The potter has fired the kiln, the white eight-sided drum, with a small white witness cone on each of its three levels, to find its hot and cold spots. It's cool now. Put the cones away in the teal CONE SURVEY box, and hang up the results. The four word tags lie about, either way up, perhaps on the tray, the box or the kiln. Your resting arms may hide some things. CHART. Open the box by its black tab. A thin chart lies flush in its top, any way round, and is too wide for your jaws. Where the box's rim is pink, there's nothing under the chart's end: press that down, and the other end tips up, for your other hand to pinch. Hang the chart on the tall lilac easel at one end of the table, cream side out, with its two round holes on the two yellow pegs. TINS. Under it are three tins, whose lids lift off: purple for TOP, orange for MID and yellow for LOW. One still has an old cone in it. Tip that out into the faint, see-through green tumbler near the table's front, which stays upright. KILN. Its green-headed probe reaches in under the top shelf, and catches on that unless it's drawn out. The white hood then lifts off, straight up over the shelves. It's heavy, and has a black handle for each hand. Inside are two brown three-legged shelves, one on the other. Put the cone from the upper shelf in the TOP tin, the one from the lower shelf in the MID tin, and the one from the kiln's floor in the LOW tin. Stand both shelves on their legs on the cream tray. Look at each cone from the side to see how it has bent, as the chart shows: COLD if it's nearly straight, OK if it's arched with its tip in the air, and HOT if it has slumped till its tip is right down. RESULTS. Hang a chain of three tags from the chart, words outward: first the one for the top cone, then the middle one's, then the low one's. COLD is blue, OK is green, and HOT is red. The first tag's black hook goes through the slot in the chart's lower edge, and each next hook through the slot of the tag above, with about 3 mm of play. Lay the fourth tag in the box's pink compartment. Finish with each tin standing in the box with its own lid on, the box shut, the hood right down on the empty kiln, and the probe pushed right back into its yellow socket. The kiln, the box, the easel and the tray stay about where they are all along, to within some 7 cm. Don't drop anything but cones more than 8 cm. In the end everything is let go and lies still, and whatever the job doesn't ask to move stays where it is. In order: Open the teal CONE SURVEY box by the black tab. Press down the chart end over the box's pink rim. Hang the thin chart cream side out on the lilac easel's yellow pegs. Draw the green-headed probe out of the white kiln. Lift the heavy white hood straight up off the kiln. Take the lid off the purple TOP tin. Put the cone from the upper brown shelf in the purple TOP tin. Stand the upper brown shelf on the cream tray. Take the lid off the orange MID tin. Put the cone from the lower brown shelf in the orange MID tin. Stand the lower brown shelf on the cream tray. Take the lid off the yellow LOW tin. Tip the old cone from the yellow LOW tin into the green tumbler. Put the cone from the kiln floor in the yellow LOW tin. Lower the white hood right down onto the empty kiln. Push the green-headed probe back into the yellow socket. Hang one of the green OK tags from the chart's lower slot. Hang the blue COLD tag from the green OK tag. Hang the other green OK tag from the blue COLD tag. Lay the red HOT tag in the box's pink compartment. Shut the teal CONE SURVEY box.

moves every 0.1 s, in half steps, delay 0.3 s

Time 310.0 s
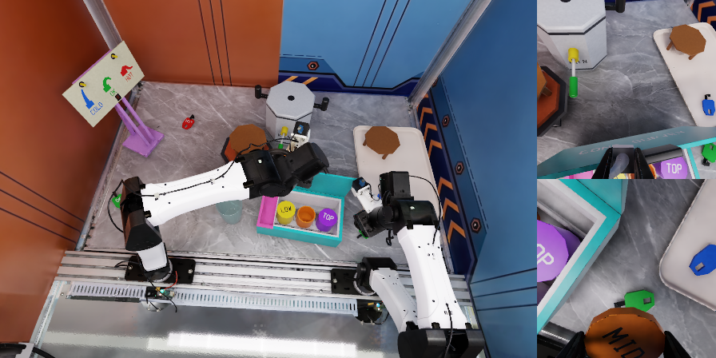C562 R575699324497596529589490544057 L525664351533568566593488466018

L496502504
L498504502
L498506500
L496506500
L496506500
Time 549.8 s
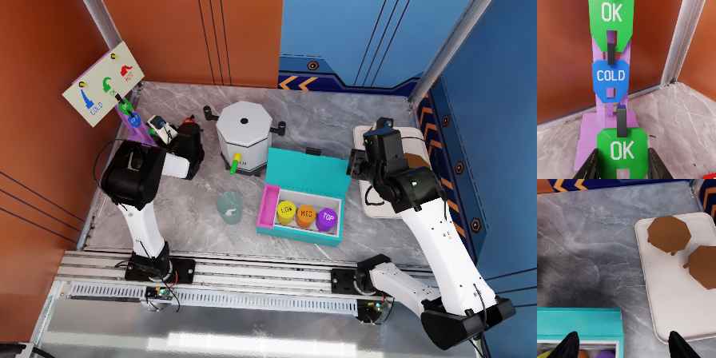C562 R567660352511571569599501483068 L408697401419514557556493582038

L478524499491484515500
L478520499493484514500
L482514499493486512500
L486512497494490508500
L490510493494492506500
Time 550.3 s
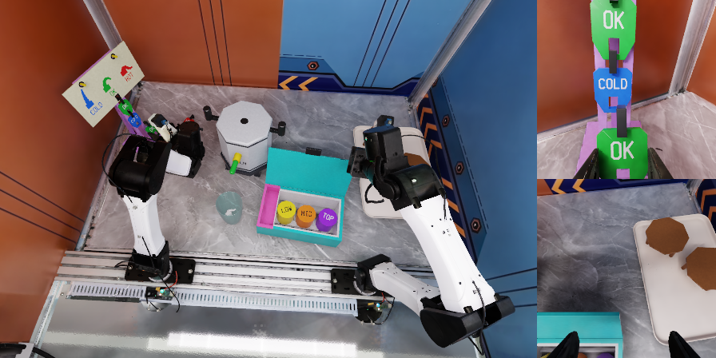C562 R568660353512571569598500482068 L406699403414508551551496586038

L492512492494494504500
L492514494492494504500
L492516494492494504500
L494516494492496502500
L496512496494498502500
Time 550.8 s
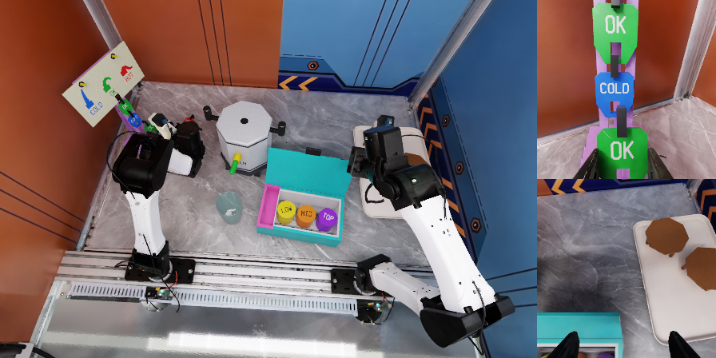C562 R568660353512571569598500482068 L405698403413506549549497587038

L498506498
L498504498
hold
hold
hold
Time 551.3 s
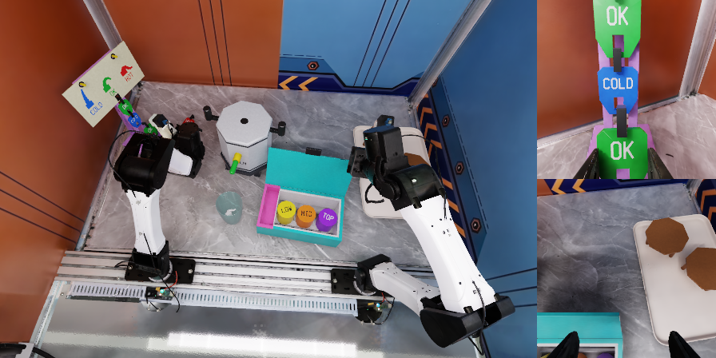C562 R568660353512571569598500482068 L404700402412506547547500588038

hold
L496506502
L490510505
L490510505502502500500
L490508507
L490504509
L494502508
L493504510500504498500
